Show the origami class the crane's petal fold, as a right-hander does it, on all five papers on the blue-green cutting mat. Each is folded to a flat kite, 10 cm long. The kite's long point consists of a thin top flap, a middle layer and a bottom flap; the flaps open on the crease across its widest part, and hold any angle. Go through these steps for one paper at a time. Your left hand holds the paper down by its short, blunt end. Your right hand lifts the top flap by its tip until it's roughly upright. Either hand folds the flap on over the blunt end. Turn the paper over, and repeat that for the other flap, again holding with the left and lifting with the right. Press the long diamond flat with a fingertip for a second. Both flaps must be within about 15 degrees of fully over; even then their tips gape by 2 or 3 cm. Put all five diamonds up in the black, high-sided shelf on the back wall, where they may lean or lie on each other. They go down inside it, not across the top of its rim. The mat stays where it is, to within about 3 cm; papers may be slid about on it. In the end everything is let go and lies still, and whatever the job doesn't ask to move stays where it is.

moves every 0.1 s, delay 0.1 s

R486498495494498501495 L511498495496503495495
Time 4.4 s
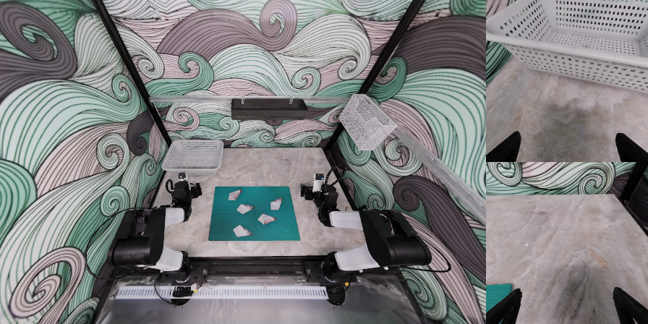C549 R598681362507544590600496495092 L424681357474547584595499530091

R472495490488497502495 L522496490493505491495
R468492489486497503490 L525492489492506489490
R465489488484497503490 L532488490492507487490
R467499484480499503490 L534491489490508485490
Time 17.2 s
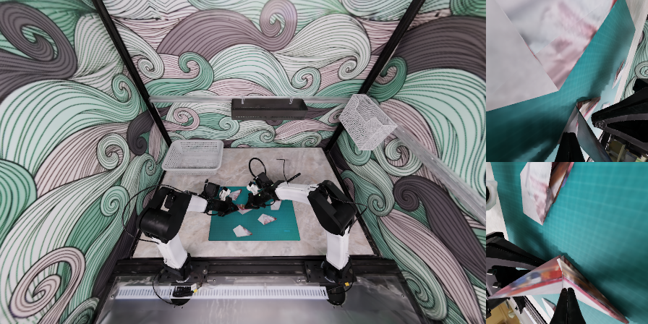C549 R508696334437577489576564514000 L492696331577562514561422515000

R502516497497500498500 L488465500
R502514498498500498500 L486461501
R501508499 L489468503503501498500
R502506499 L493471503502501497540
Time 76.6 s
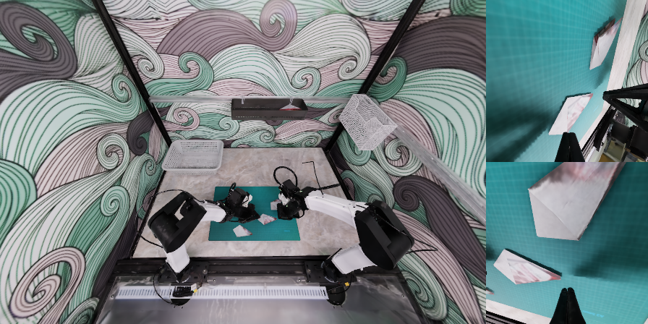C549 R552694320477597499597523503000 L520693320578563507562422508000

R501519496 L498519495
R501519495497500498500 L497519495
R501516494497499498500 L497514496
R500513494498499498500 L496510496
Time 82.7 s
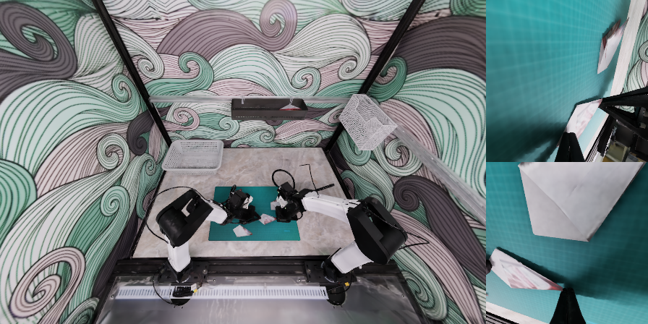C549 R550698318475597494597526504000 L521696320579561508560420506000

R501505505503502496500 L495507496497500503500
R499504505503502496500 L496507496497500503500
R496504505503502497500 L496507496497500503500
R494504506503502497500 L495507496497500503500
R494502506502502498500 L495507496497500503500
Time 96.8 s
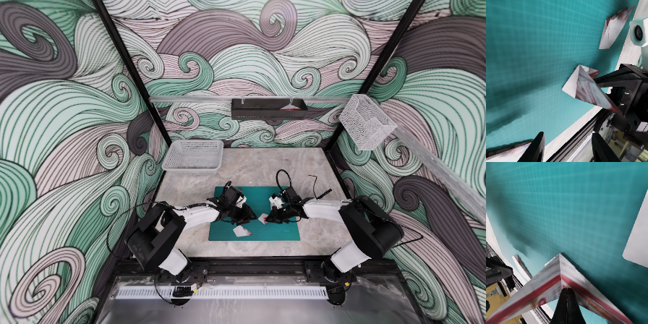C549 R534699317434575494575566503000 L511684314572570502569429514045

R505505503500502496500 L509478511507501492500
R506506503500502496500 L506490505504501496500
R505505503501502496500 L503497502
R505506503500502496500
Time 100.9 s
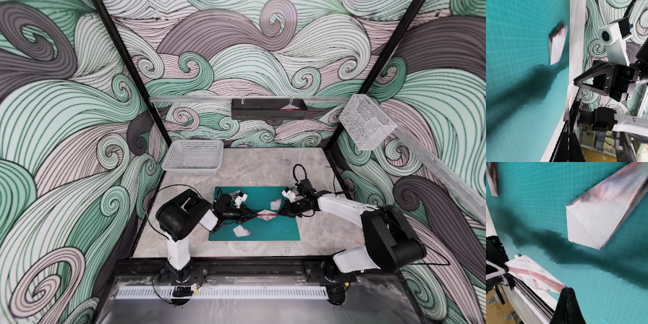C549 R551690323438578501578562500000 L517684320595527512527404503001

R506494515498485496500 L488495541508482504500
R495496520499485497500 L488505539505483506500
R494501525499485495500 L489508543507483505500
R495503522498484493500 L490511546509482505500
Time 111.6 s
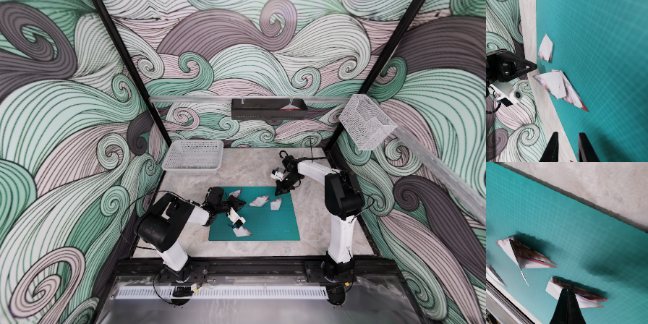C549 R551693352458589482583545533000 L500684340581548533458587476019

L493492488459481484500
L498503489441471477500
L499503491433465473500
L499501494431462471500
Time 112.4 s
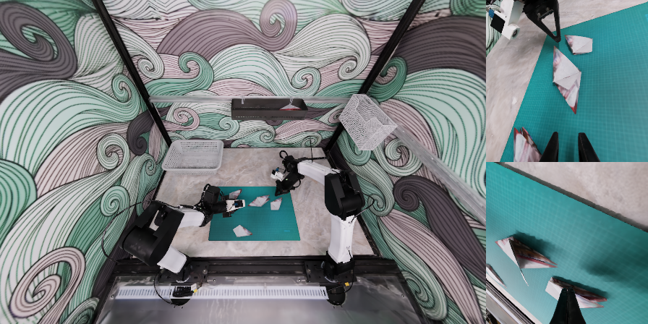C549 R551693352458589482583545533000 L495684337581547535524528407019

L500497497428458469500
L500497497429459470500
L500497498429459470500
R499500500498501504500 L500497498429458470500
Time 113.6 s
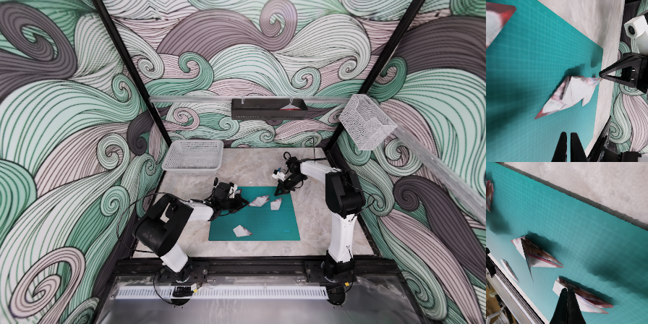C549 R550693351445581479576559527000 L507687336576556533555418512002

R498502499498500505500 L513504508493495503500
R498501499499500503500 L511504507494496503500
R499502499 L513504508494497502500
R499503499 L513503506495497502500
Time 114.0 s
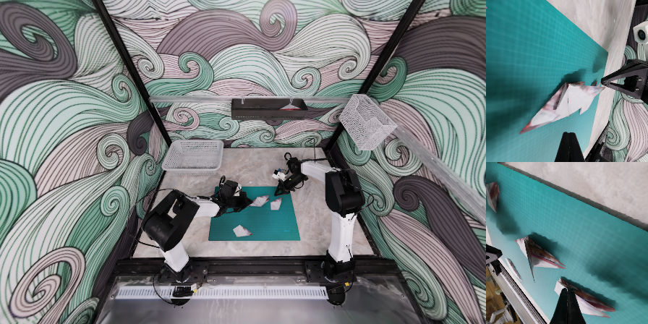C549 R550694351442579478574562526000 L512688338574560532556420520000

R500502500 L510503505496497502500
R500502500 L510502505496498502500
L510502506497498502500
L510502506497498502500
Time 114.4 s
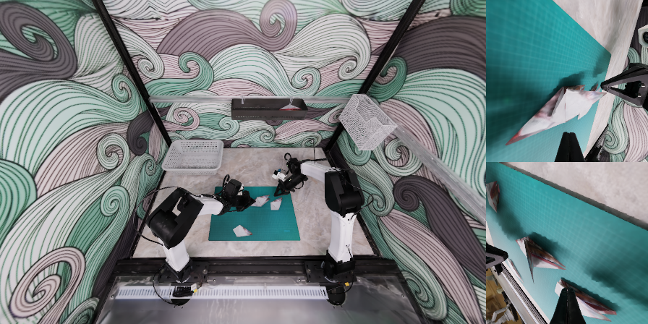C549 R549694351441578478573563526000 L515689339572562530557421524000

L508502504497499502500
L505501503
L503501502
L502500502
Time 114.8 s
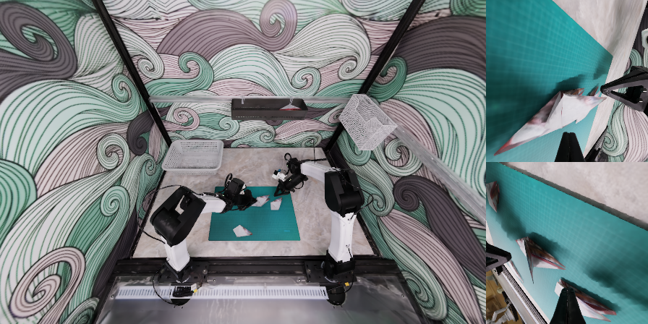C549 R549694351441578478573563526000 L517689339572563529558423526000

L502500502
L502500502
L502500502
hold
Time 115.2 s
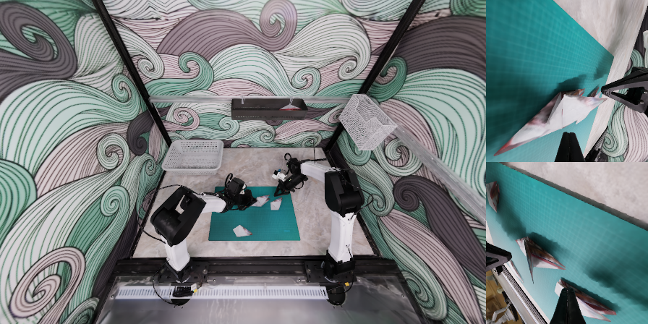C549 R549694351441578478573563526000 L517689340571564529558423527000

hold
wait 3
R498503500 L499503501
R496505500 L498506501
R495507500 L497508501
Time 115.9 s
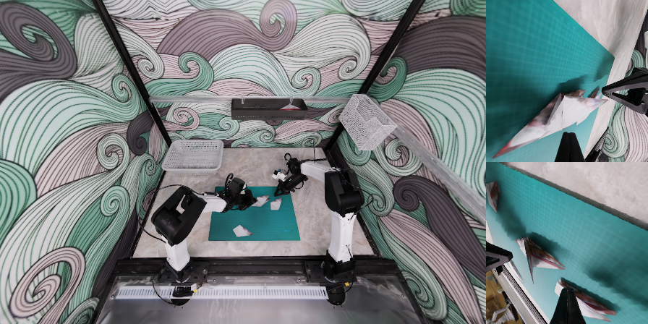C549 R549694351441578478573563526000 L517690340571565529558424528000

R494509499 L497509502
R495508498 L497509502
R494507498 L498511501
R494505498 L498513500
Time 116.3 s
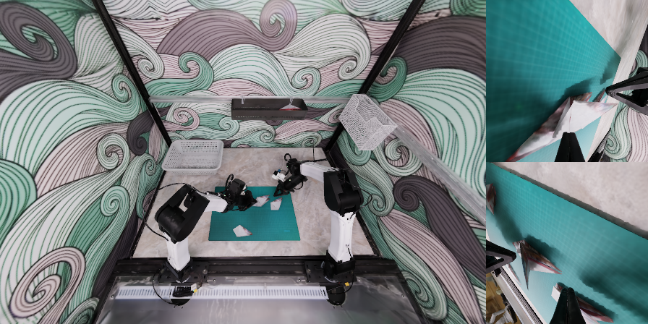C549 R549696352441578478573563526000 L517693340570565528559424528000

R494504498 L498515499
R491503496 L497511499
R487502494 L496509497
R482501492 L494509495
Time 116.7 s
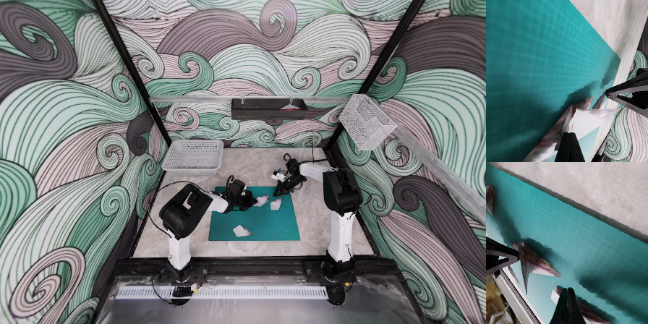C549 R548697352441578479574563526000 L519694341572563530557422526000

R479499491 L493509495
R480489493 L493509495
R482480495 L494509495
R481469496 L494509495
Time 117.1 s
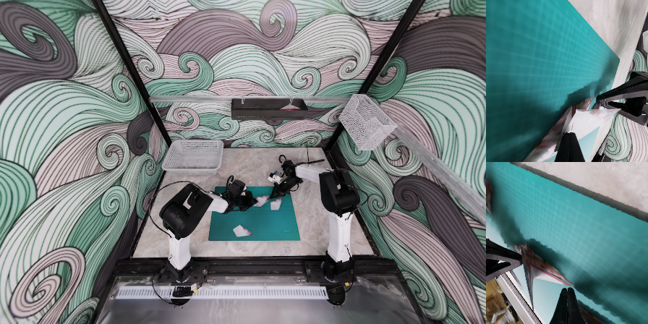C549 R543698349442578476574563525000 L519694341572562530557422526000

R479460496 L494509495
R472456495503500502500 L494509495
R466457494503500502500 L494508496497500502500
R460467490 L495508496497500502500
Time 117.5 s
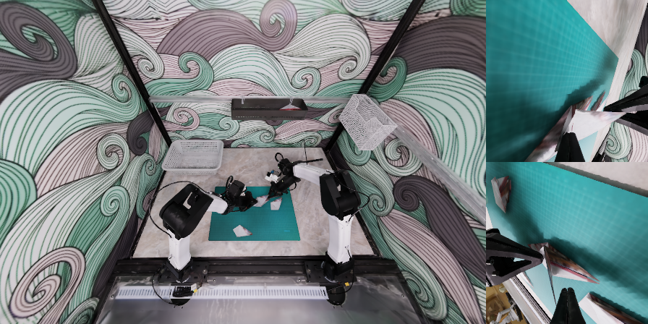C549 R538692347442578476574562525000 L518695341573561530556421524000

R458475487 L495508496497500502500
R462484490502502501500 L496508496497499502500
R467489494503503502500 L496508496498499503500
R479489500504503502500 L497507496498499503500
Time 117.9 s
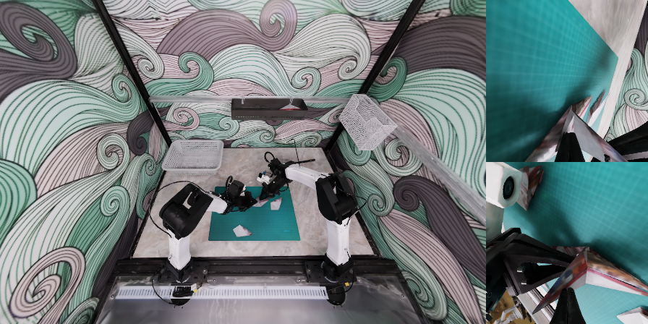C549 R526689342443578473574562525000 L518695341574561530556421524000

R488489503504503502500 L497506497498500502500
R506495508504503502500 L497506497498500502500
R520502512504502502500 L497506497498499502500
R523505511503501502500 L497506497498499502500
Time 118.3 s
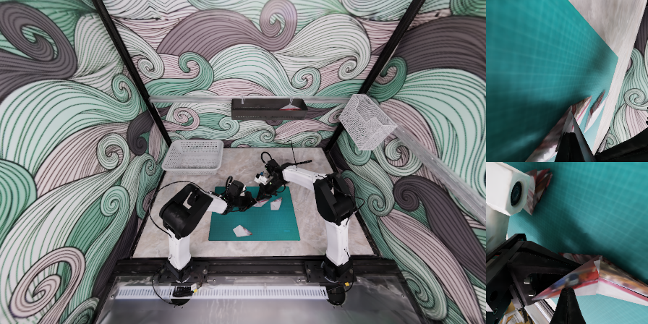C549 R524690342443578474574563524000 L518695341574561530556421524000

R522510512504500502500 L497506497498499502500
R516517508504498501500 L497506497498499502500
R508521502502498501500 L497506497498500502500
R502521500 L497506497498499502500
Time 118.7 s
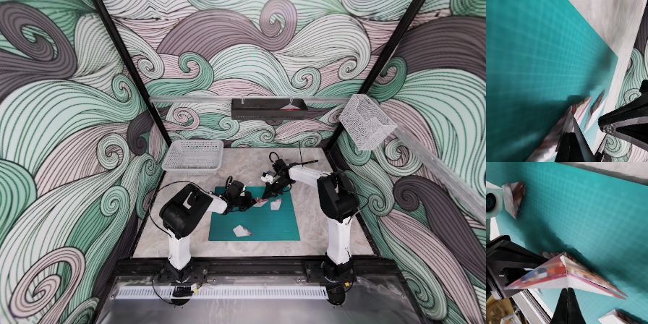C549 R532693346441578477574563523000 L518695341574561530556421524000

R498516500 L497506497498499502500
R497511502503498501500 L497506497498500502500
R497506502503499501500 L498499498498500502500
R498504502 L498493498498499502500
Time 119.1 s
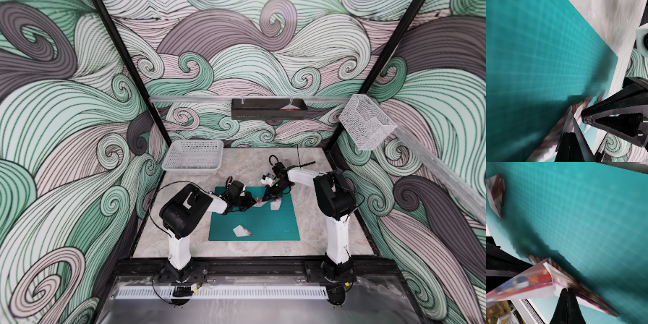C549 R532698345442578476574563524000 L518695341574561530556421524000

R499505501 L498486499498499502500
R499504501 L498480500
R499504501 L492471497
R499505501 L488464497
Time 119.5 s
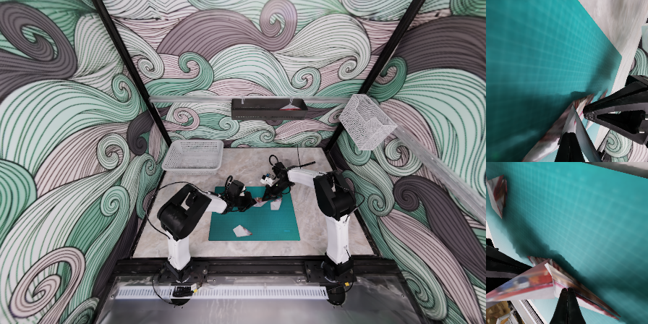C549 R532698345441577477573563524000 L517694339571564528558423527000

R499504500 L487460499503500498500
R500504500 L495460505506501495500
R501504500 L505452511510502492540
R502504500 L510449513512503491540
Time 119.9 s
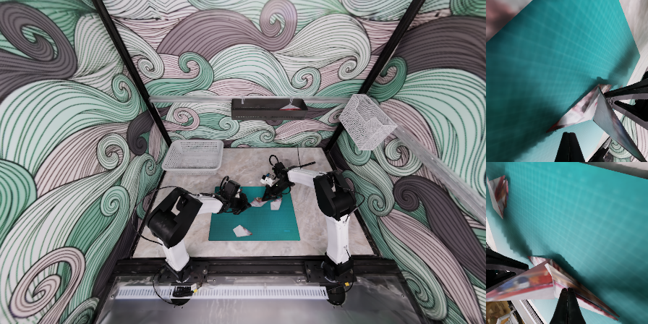C549 R532698346440577477573564524000 L509694334565572523564432536008

R502504500 L512446514513503490530
R502504500 L512447515512502489507
R502504500 L513447518513502489500
R502504500 L515446519514502488500
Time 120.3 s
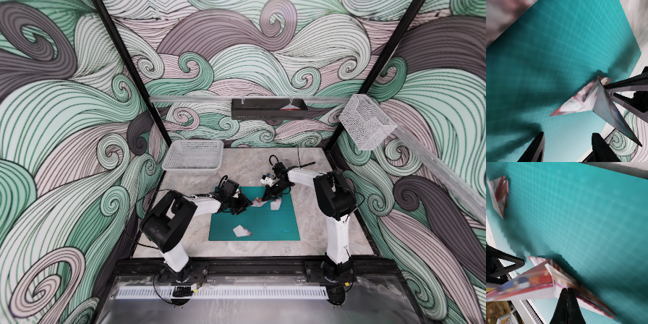C549 R532698346440577477573564524000 L507691333564574521565433536045

R502504500 L516444520514502488500
R502504500 L517442520515502487500
R502504500 L517443521515502487500
R502504500 L518446522516502487500
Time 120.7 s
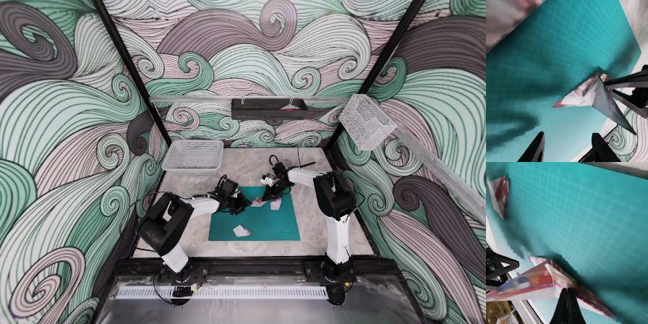C549 R532698346440577477573564524000 L506689332563575521565434537045

R502504500 L519449522515503487500
R502504500 L520450523515503487500
R502504500 L520450523516503487500
R502504500 L520450523516502487500
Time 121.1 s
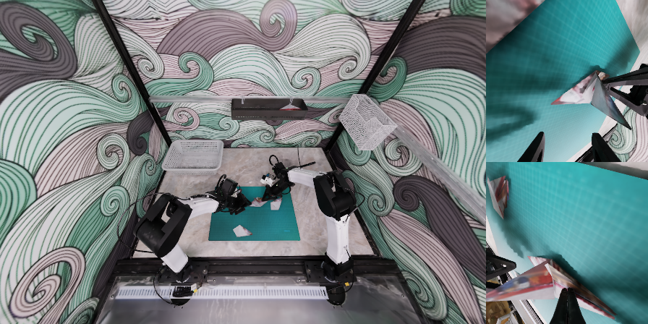C549 R532698346440576477573564524000 L506688332564574521565434537045

R502504500 L517455520515502488500
R502504500 L513467516512501491500
R502504500 L509481511507501494500
R502504500 L505493506504500497500
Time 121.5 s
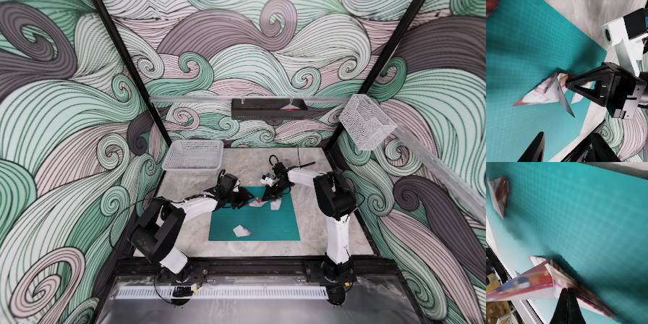C549 R532698346440576477573564524000 L510678336570566527559425529045

R502504500 L502498503
R502504500 L501500502
R502504500 L500502500
R502504500 L499504499
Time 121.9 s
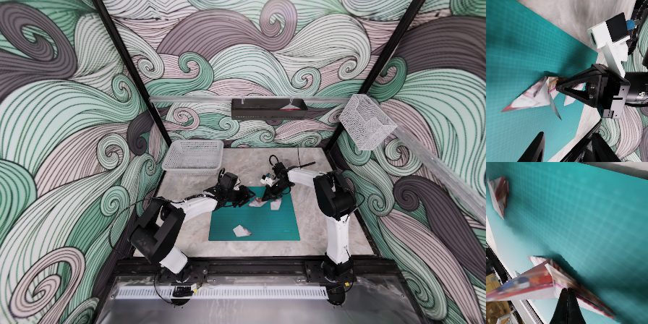C549 R532698346440576477573564524000 L511676338572563529558422526045

R502504500 L499504499
R502504500 L499504499
R502504500 L499504499
R502504500 L499504499
R502504500 L499504499
R502504500 L499504499
R502504500 L499504499
R502504500 L499504499
R502504500 L499504499
R502504500 L499504498
R502504500 L499503498
R502504500 L499503498
R502504500 L499503499
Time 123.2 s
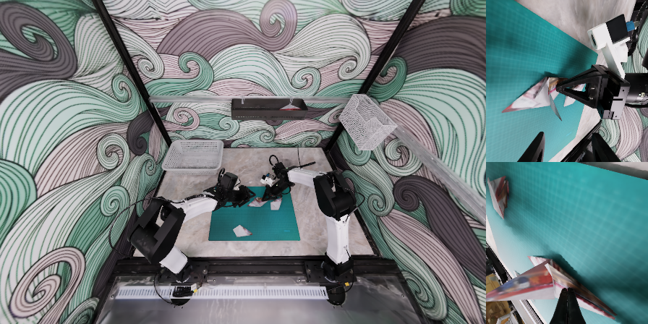C549 R532698346440576477573564524000 L511676338572563530558422526045

R502504500 L500502499
R502504500 L500502499
R502504500
R502504500
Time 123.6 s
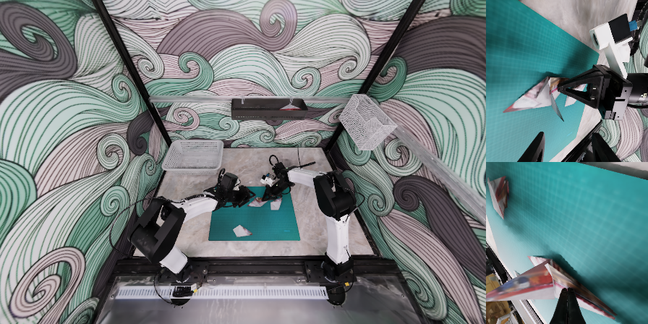C549 R532698346440576477573564524000 L511677338571563529558423526045

R502504500
R502504500 L506507501
R502504500 L511514503
R502504500 L515520506
R502504500 L519519507
R502504500 L510512506504500495500
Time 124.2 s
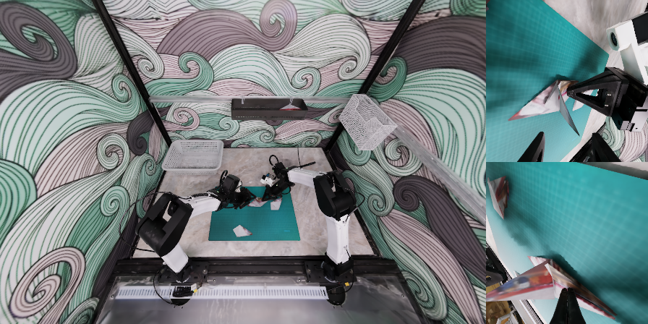C549 R532698346440576477573564524000 L512683338570566527559425529045

R502504500 L500505504506499492500
R502504500 L493505503507499490495
R502504500 L493505502506500489495
R502504500 L498499506506500490490
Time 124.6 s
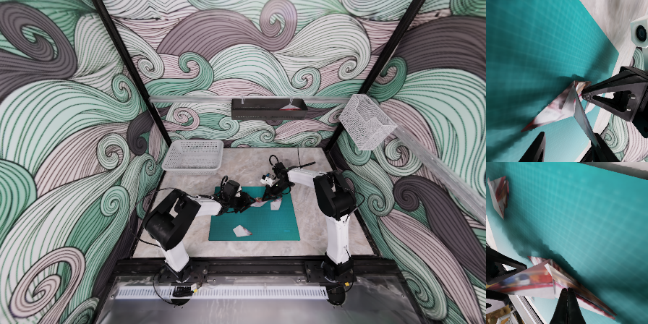C549 R532698346440576477573564524000 L511690336572564528557423529042

R502504500 L502498507506501490490
R502504500 L505498507507501491490
R502504500 L503501505506501491491
R502504500 L502499505504501493494
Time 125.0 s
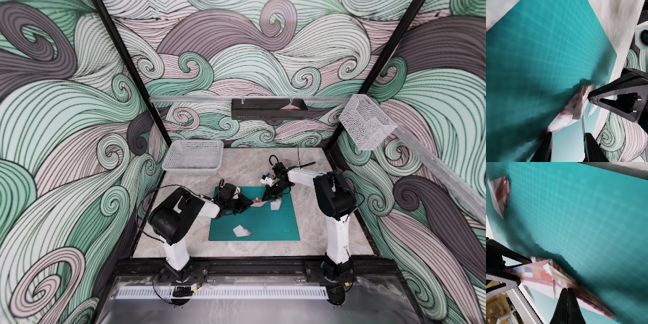C549 R532698346440576477572564524000 L511693336575558531552419526028

R502504500 L501501504503501494490
R502504500 L501503503502501495490
R502504500 L500504502502501495490
R502504500 L499505501502500495495
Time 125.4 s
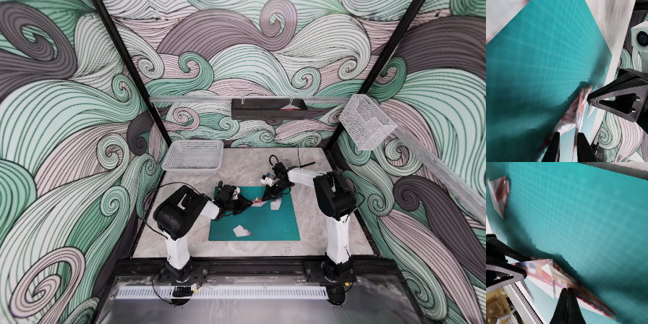C549 R532698346440576477572564524000 L511695337579553532548415523015

R502504500 L498508500501500496500
R502504500 L497508499
R502504500 L497508499
R502503500 L496508499
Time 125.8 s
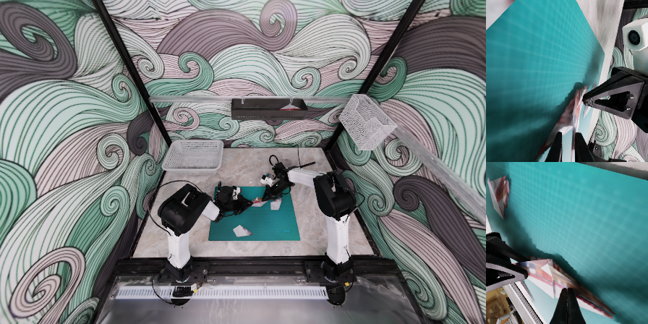C549 R532698346440576477572564524000 L512695338582547533543412520012

R502503500 L496508499498499502500
R502503500 L496508499498499502500
R501503500 L496508499498499502500
R501503500 L496508499498499502500
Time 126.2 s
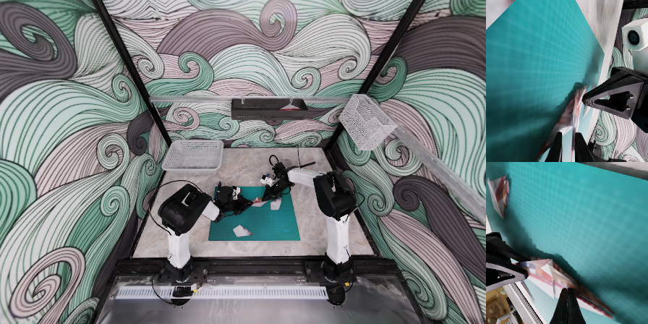C549 R532698346440576477572564524000 L512695338582547533543412520012

R501503500 L496507498498499502500
R501503500 L496507498497499502500
R501503500 L496507498497499502500
R501502500 L496507498497499502500
R501502500 L496507498497499502500
R501503500 L496507498498499502500
R501503500 L497506498498499502500
R502500500 L498500499499499497500
R503497500 L500493500501499491500
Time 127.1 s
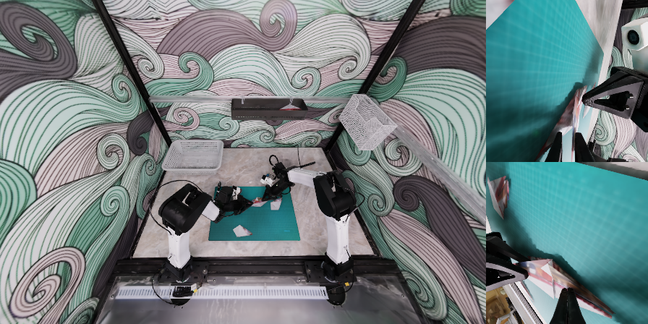C549 R532698346440576477572564524000 L512695338582546533542411519012

R503494501 L501487501503499487500
R504491502 L503481501504500484500
R504492502 L504481502504500487500
R504492502 L505482502504501490500
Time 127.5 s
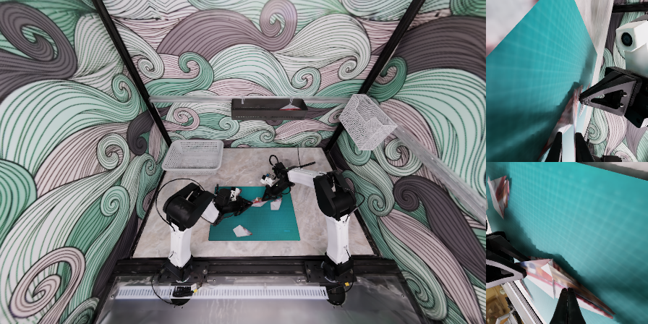C549 R532698346440576477572564525000 L511695337585539535534408519012

R503492502 L505484502504501493495
R503492502 L505485502504502495495
R503492502 L505486502504502495495
R502492501 L505486501503502496495
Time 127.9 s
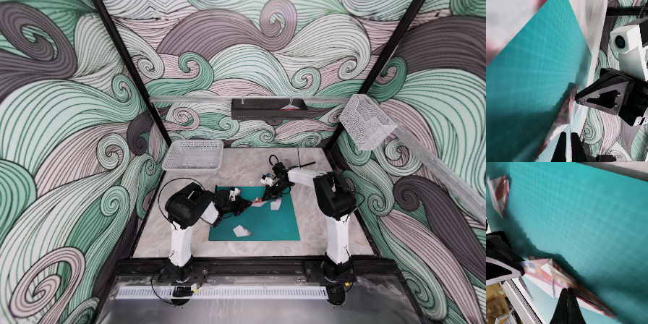C549 R532698346441577477573564525000 L511694338586536536530407519003

R500492501 L505488501503502496500
R499493500 L504491501502502497500
R499493501 L504491501503502497500
R498493501 L504491501503502498500
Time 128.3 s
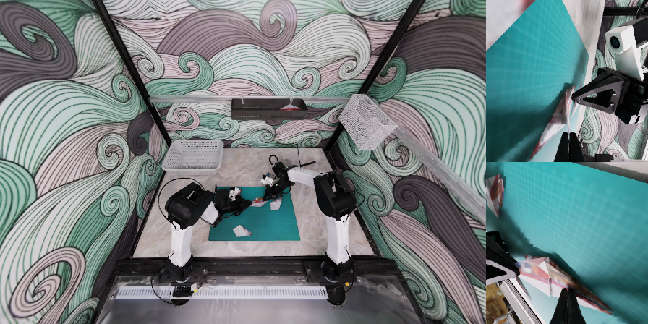C549 R533698346443579477575562525000 L511693338587534536529406519001

R511486505 L504488501503502498505
R523479510 L503484501503502498500
R528476513 L503482501503501498500
R532474514502499503500 L498471502504500497500
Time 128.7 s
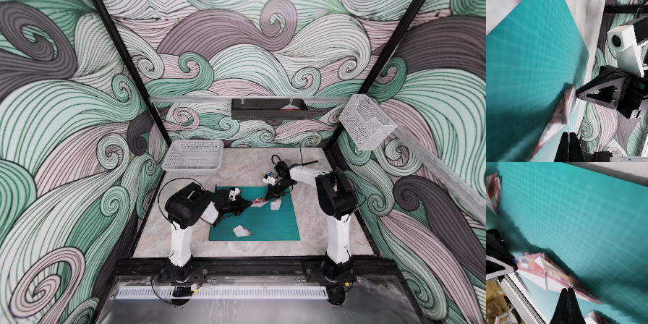C549 R538696347443579476575561524000 L512693337587534535529406520001

R532474511502498503500 L494461502505500496500
R532475509501497503500 L490456501505499496500
R521472506501503510500 L483453499504499495500
R509470503501509516500 L477453496503499495500
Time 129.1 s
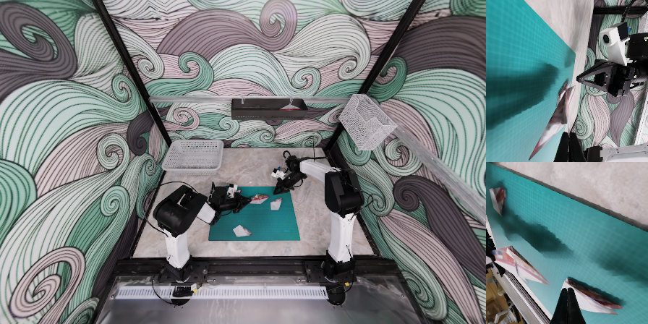C549 R549690353443579479575561524000 L510683338588530536525405517001

R493468498501512521540 L473456495502500495500
R482465499502514524540 L472458495502500495500
R479468504503513522523 L479470494501501497500
R476470506504514523500 L478473492500502497500
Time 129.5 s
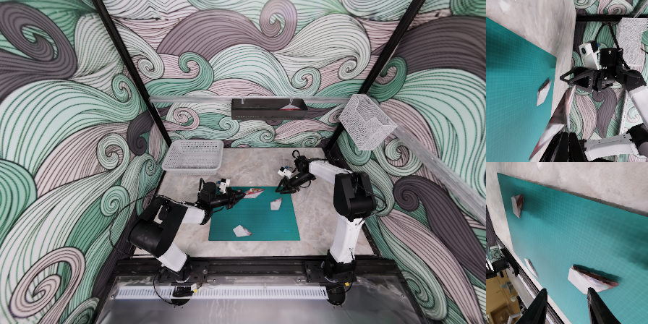C549 R552685351432572485570569516040 L501670338589523540519403514001

R474470506503515524500 L476473491500502497500
R476473506503513522500 L478475492501502497500
R474468508504514524500 L488482493502502498500
R470466508505515526500 L497492493
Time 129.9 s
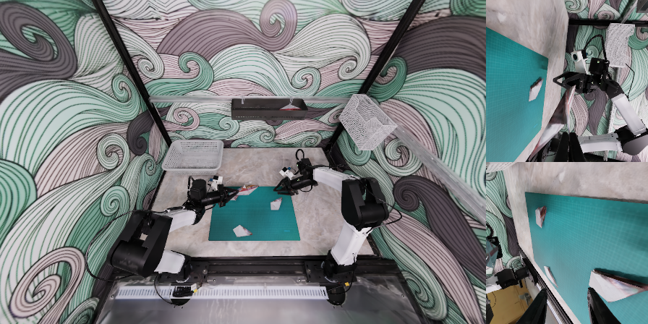C549 R547681350421562497561579506040 L493662338589520541515402514001

R466464503505516528500 L501497494
R464460504507517530500 L500496496
R464457506509517531500 L500495498
R465454507510517531500 L500494498503500500500
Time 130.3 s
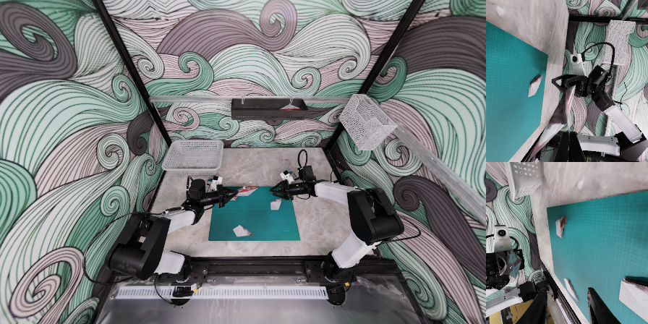C549 R539679347413547513547588495040 L493662336590520538515402516001

R466453504510517530500 L500494499503500500500
R470453501511517528500 L500495499503500500500
R474453501512516526500 L500497500
R483456505512511521500
